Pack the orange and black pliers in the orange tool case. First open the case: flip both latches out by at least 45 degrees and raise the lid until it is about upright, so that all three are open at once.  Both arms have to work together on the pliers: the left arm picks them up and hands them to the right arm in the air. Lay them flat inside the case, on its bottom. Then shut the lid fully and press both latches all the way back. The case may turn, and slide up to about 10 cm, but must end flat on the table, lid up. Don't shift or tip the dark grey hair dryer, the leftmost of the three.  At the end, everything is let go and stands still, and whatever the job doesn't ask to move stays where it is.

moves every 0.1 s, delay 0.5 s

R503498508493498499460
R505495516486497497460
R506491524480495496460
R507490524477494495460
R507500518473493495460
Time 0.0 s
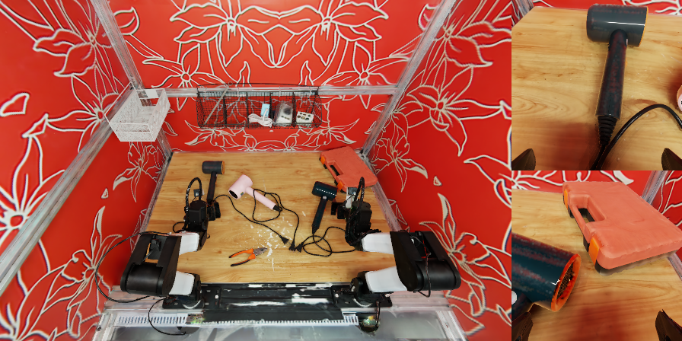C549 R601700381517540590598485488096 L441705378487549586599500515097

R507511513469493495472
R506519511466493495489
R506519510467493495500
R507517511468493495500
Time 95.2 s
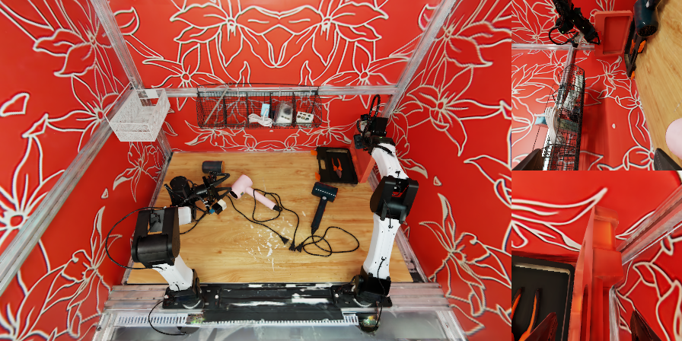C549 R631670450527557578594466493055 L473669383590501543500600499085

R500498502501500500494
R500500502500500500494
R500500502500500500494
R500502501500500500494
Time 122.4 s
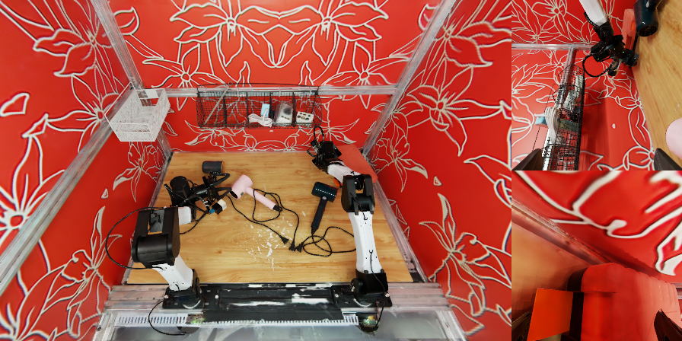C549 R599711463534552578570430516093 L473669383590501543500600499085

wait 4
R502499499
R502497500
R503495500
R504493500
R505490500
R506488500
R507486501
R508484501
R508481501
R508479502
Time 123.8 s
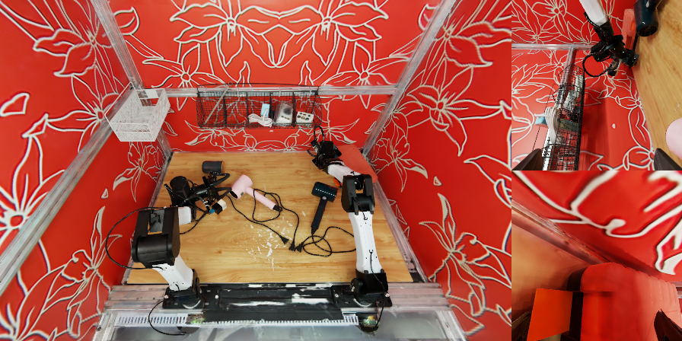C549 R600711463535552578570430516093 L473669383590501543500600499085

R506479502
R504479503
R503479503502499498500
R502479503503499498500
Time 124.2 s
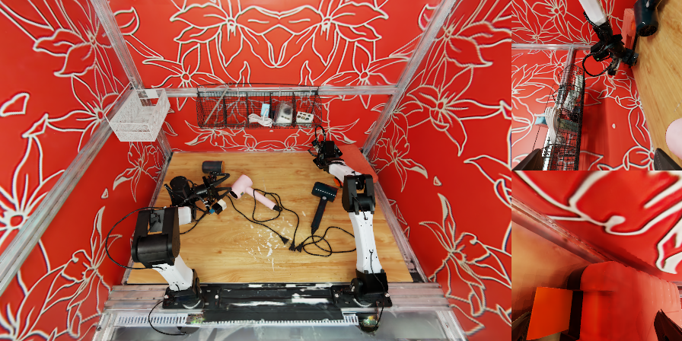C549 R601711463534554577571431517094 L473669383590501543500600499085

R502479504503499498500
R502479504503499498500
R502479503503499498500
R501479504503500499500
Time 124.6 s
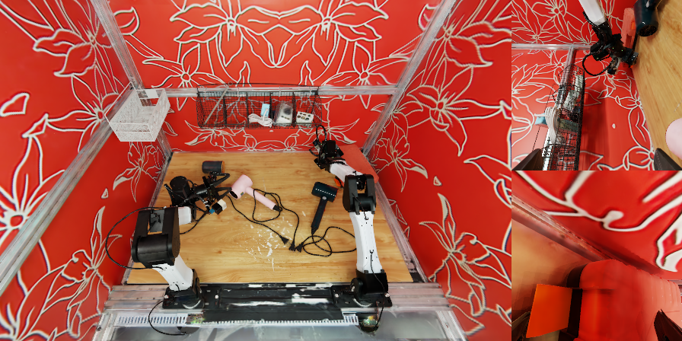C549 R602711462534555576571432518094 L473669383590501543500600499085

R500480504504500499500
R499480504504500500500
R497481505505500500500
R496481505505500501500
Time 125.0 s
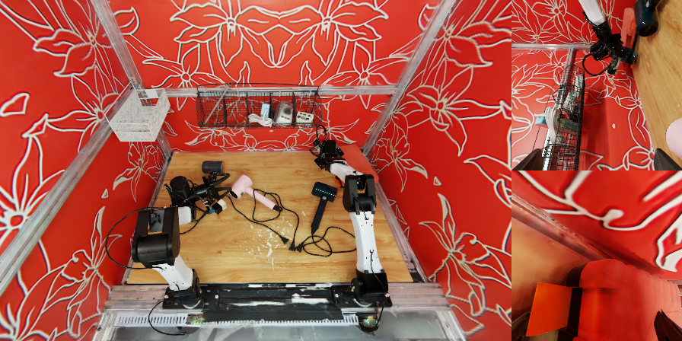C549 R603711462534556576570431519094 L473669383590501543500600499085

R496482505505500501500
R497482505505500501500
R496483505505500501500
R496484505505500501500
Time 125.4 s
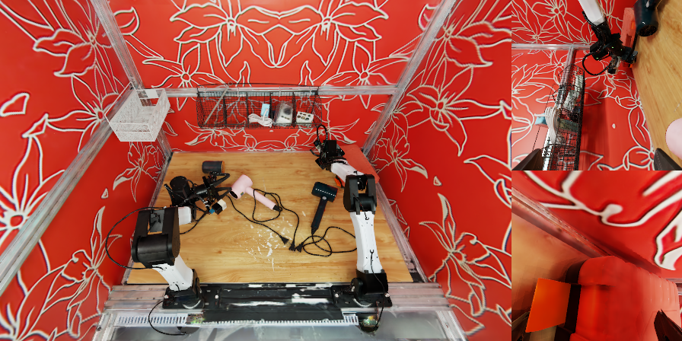C549 R604711462535556575569431520094 L473669383590501543500600499085

R496486505505499501500
R495491504504499501500
R494496504503498502500
R493500503
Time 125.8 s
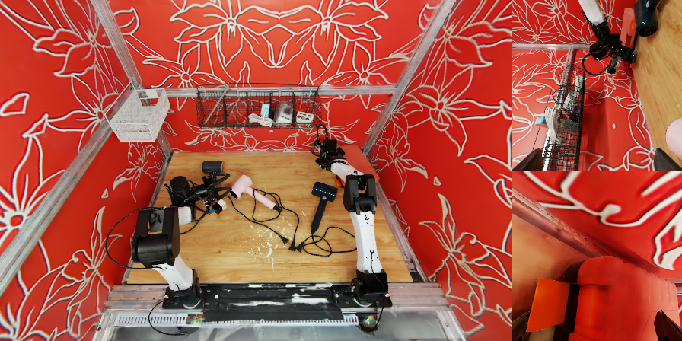C549 R604711462535556575569430520094 L473669383590501543500600499085

R493502502
R494502502
R495503501
R497504500
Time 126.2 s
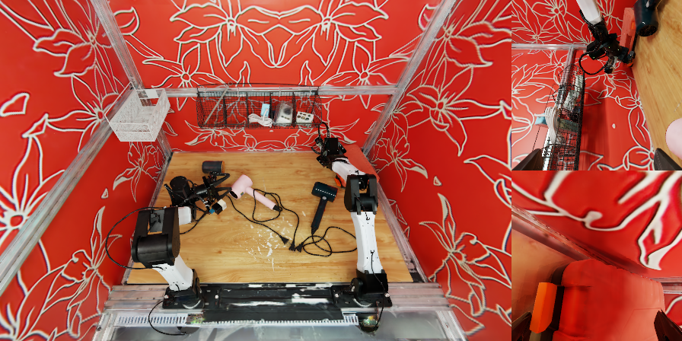C549 R605706462537554576569429517094 L473669383590501543500600499085

R498505499
R499506498
R499506497
R500507497
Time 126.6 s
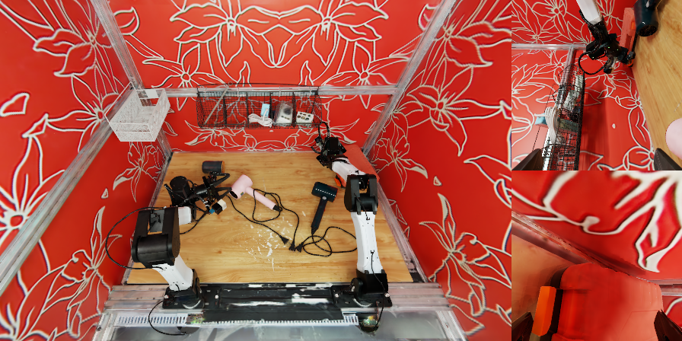C549 R604706463536553577569430516094 L473669383590501543500600499085

R501507497
R494507496497500499460
R487506495497500499460
R484504495498501499460
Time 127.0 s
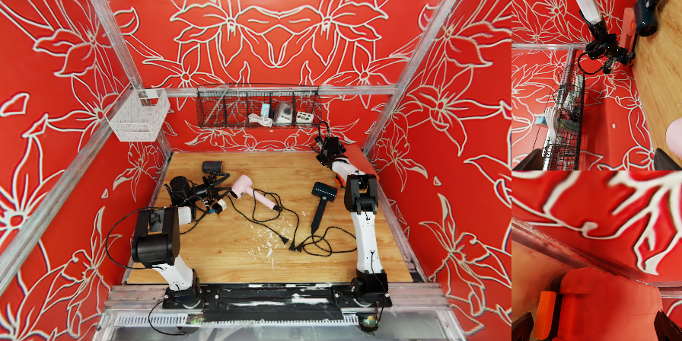C549 R604705464535552578570430515094 L473669383590501543500600499085

R482503495498502499460
R479504494498501499460
R478505493497501499474
R481506493497502501492
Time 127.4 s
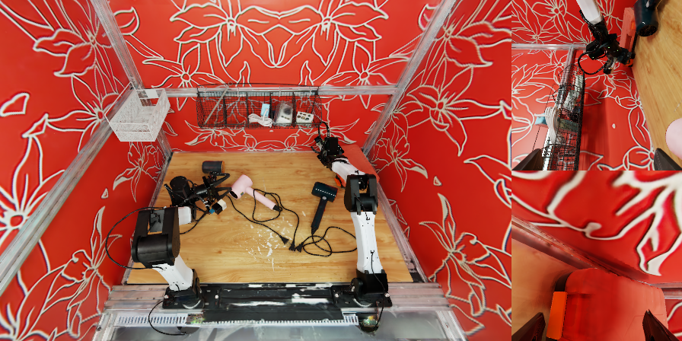C549 R603706464534552578570431516065 L473669383590501543500600499085

R485507493497502504500
R491509494496503510500
R495509494495503515500
R497509496495502520500
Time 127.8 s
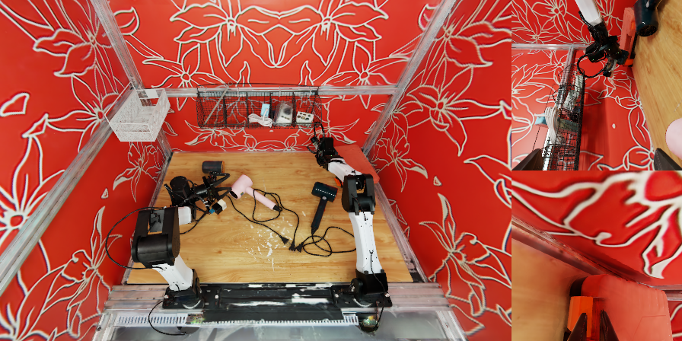C549 R597705463534552579570431515004 L473669383590501543500600499085

R497508498496501523500
R500513498496501521500
R502518496496501518500
R502524496495501512500
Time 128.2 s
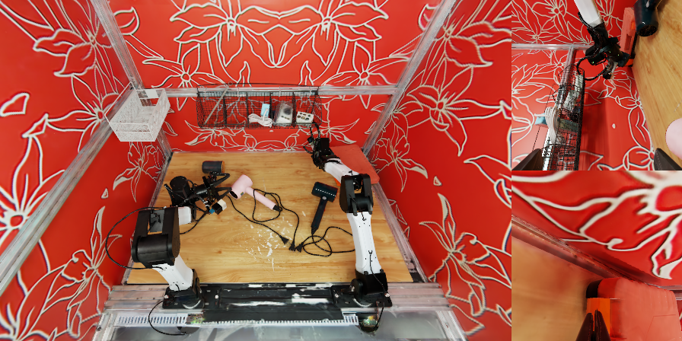C549 R592706462532553578574435515000 L473669383590501543500600499085

R501527497496500507500
R503531497495499503500
R505534497495499502500
R508535497495499501500
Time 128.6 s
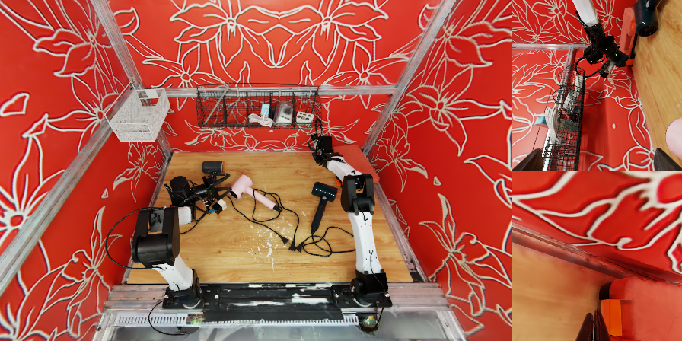C549 R592706463522559578586451513000 L473669383590501543500600499085

R511536496494500500500
R511535496494500500500
R510534496493499499500
R509534496493499499500
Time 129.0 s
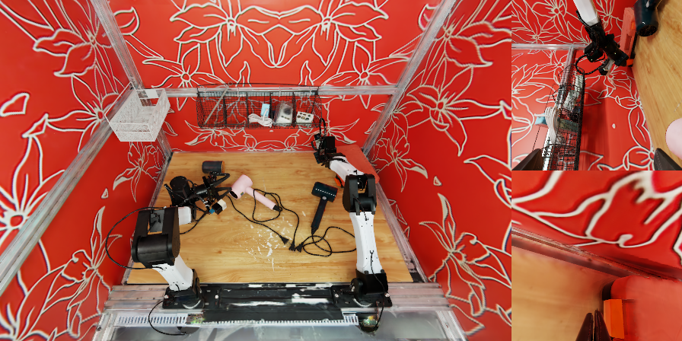C549 R592707463517560578590458513000 L473669383590501543500600499085

R509535496493499499500
R509534497493498499500
R509534497493498499500
R508533497493498498500
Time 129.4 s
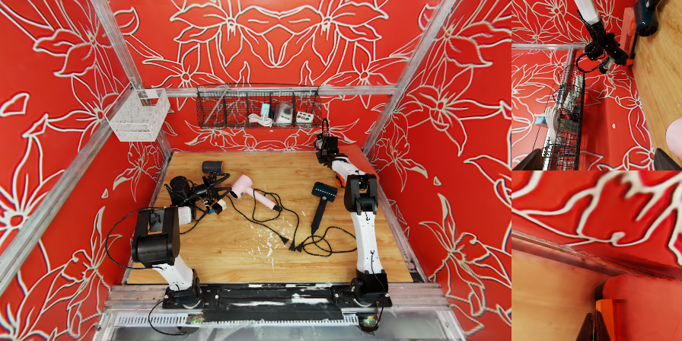C549 R596707463517559579590458511000 L473669383590501543500600499085

R507531497493498498500
R506530498493498498500
R506528498493498498500
R507526498493498498500
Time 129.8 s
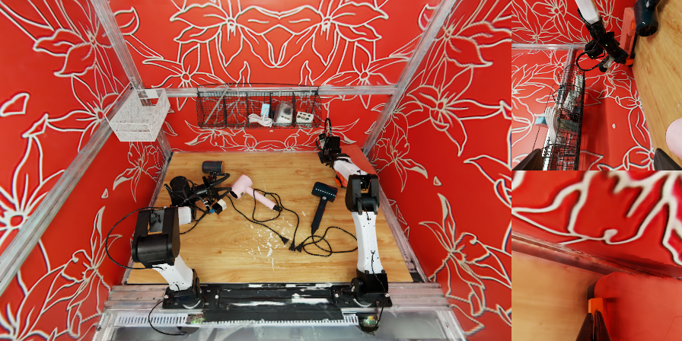C549 R598707463517559579591459511000 L473669383590501543500600499085

R508527497492498498500
R506531496492498499500
R504533495491498499500
R501535495491498499500
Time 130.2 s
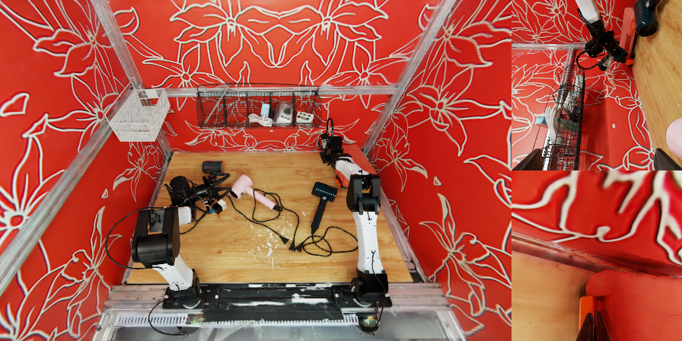C549 R600707464517559579591459510000 L473669383590501543500600499085

R500534495491498498500
R500534496492498498500
R500534496492499498500
R500533495492499499500
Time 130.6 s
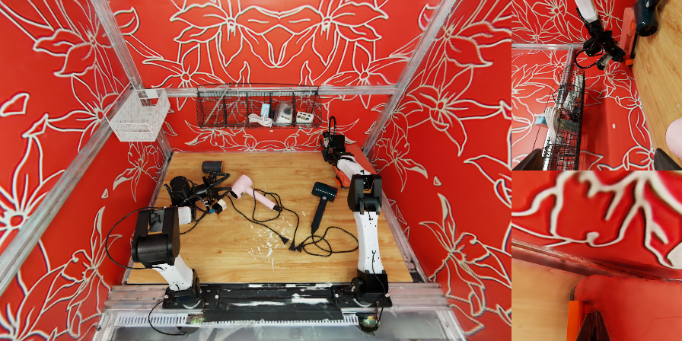C549 R603704464517558580591459510000 L473669383590501543500600499085

R500529494493499499500
R500529492492499500500
R500528492492500500500
R500527492493500500500
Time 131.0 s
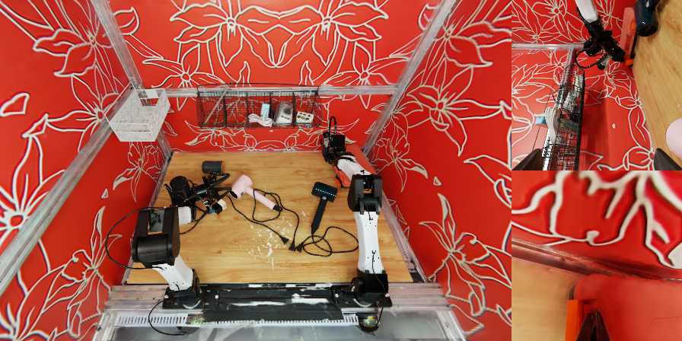C549 R603705465517558579590459511000 L473669383590501543500600499085

R500527491493500500500
R500527491493500501500
R500526491493500501500
R500526491492500501500
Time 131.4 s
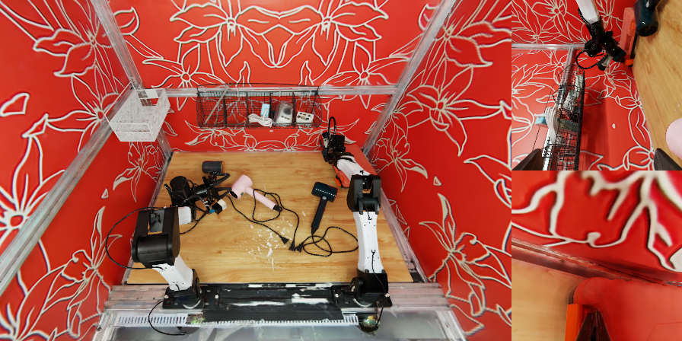C549 R603706466517558580590457512000 L473669383590501543500600499085

R500526491493500501500
R500525491493500501500
R500525491493500501500
R500526491493500501500
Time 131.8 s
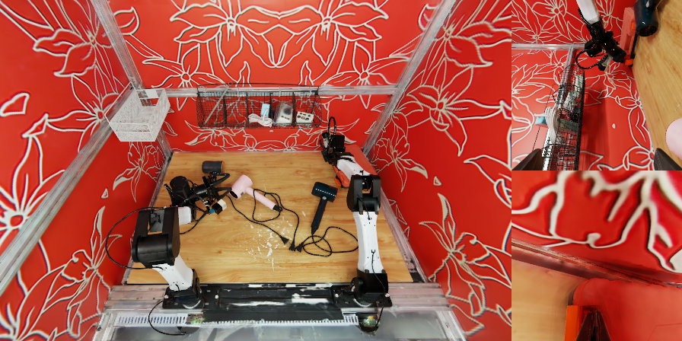C549 R603706466517558580590457512000 L473669383590501543500600499085

R500526491492500501500
R500526491492500501500
R500526491493500501500
R500524492493500501500
R500525491493500501500
R500525491493500501500
R500525491493500501500
R500500500500500500500
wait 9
R500494499
R500486499
R495486496498500503500
R489486493497500505500
R484488491497500508500
R483487489497500510500
R481488488496500510500
R481488488495499509500
R480488487495498508500
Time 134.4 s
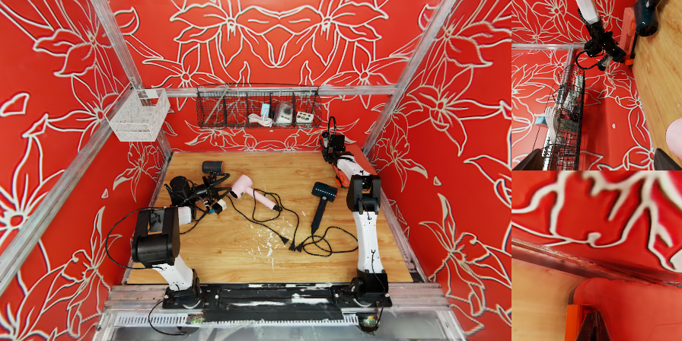C549 R603705466517559579590457512000 L473669383590501543500600499085

R483486488496499507500
R484473497503500507500
R483462503507500507500
R481458505508499507500
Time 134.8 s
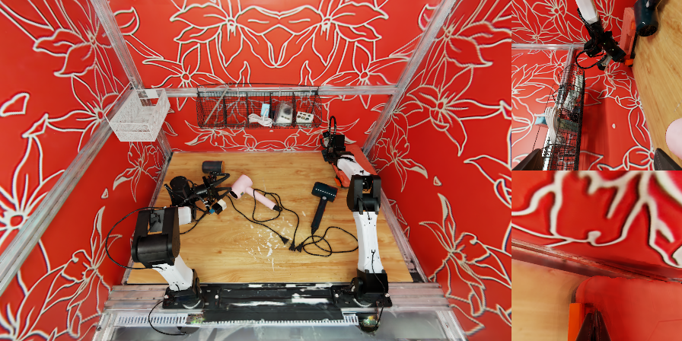C549 R602706465516560578592462511000 L473669383590501543500600499085

R483451510511499506500
R488445515514500504500
R492443517515501503500
R494441518516501502500
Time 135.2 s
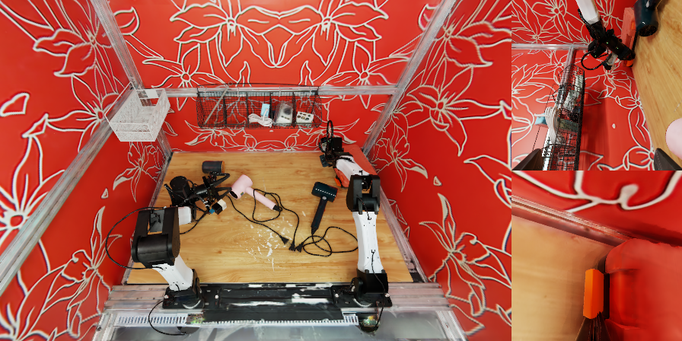C549 R599715458512572568594469516000 L473669383590501543500600499085

R494441519516501502500
R494440519517500501500
R495441519516500501500
R496443518515500501500
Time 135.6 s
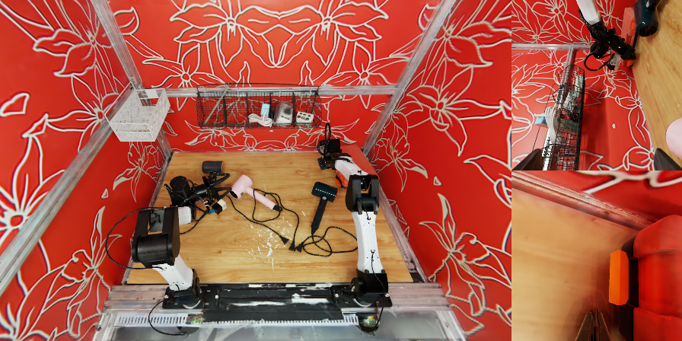C549 R596719455508577563595474519000 L473669383590501543500600499085

R497451515513500501500
R500464511510500500500
R500482506505500500500
R501498502
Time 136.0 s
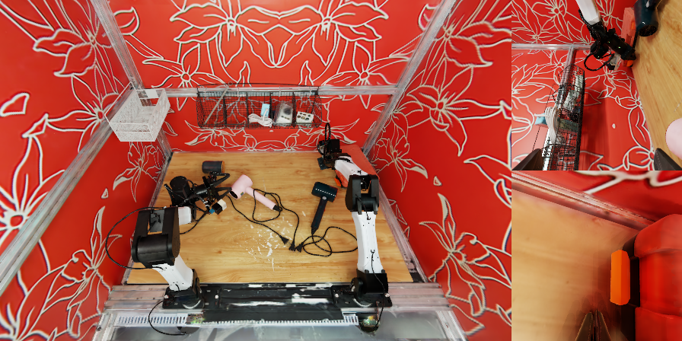C549 R596718455508576564595475518000 L473669383590501543500600499085

R501508499
R501511498
R501513497497500500500
R501512497
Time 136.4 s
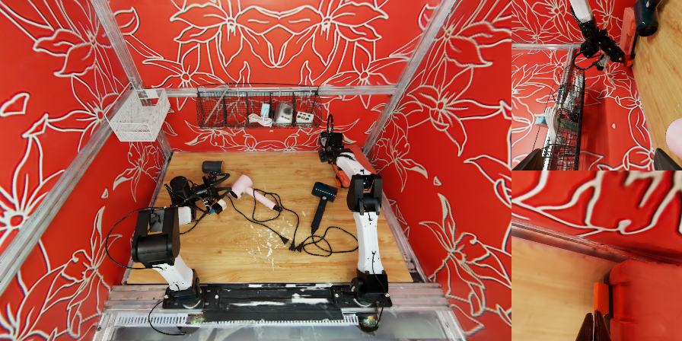C549 R594704460507567574595474515000 L473669383590501543500600499085

R501512497
R501512497
R501512497
R501511497
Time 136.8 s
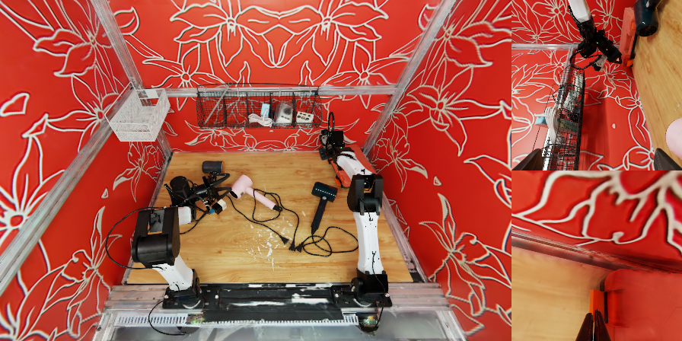C549 R594701460507566575595473514000 L473669383590501543500600499085

R501511497
R496517499498500494500
R492522501498500489500
R489524503499499486500
R488522504501499484500
R494517504502499488500
R501512505503501491500
R506509506504501494500
R507509506504501496500
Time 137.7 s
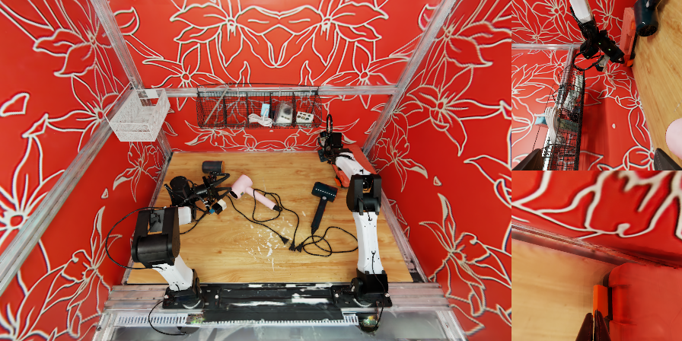C549 R593705460510567573594470515000 L473669383590501543500600499085

R506508505503501497500
R506507505503501497500
R507506504502501497500
R507505504502501497500
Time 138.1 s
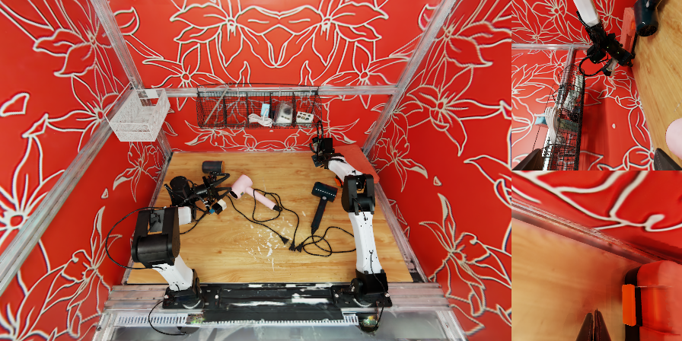C549 R589712459514568572591462518000 L473669383590501543500600499085

R508506504502501497500
R508507503502501498500
R508506503502501498500
R508504503502501498500
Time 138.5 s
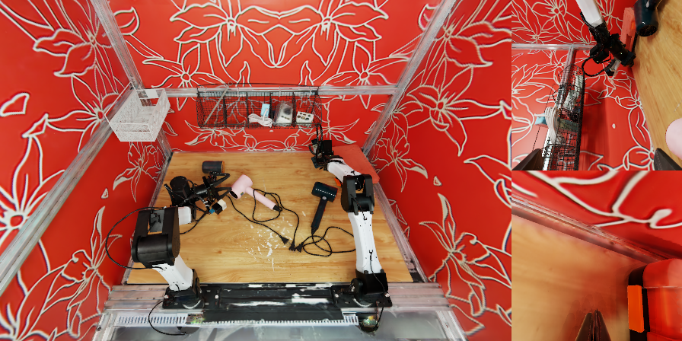C549 R590715460515567573591461517000 L473669383590501543500600499085

R507502504502501498500
R506501503502500498500
R505501503502500498500
R506500503502500498500
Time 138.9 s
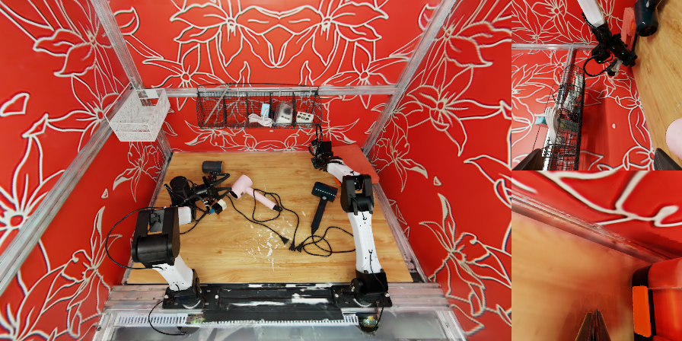C549 R590717460515567573590461517000 L473669383590501543500600499085

R505499503
R505500503
R503501501
R502502500
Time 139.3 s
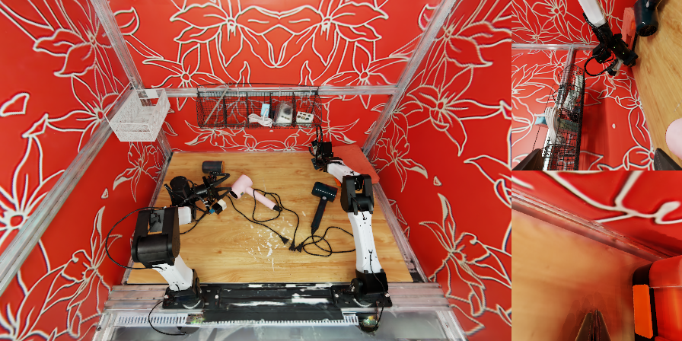C549 R590718460515567573590461517000 L473669383590501543500600499085

hold
hold
hold
hold
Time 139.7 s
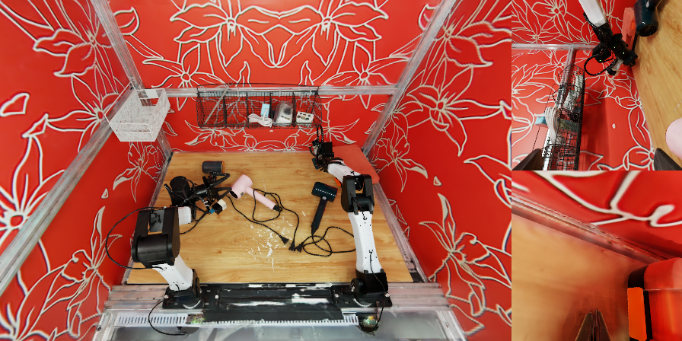C549 R591718461516565574590460517000 L473669383590501543500600499085

R503499501
R506498502
R509497503501500500500
R510496505
R509493505
R507491506503499501500
R505490506503499501500
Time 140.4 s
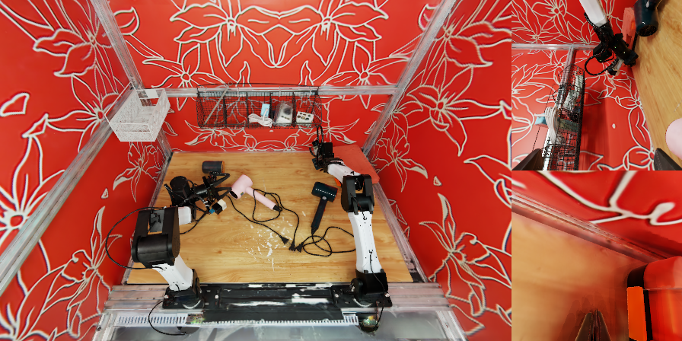C549 R592718461516565574590459516000 L473669383590501543500600499085

R506489506503499501500
R508488506503499501500
R510487506
R512486506
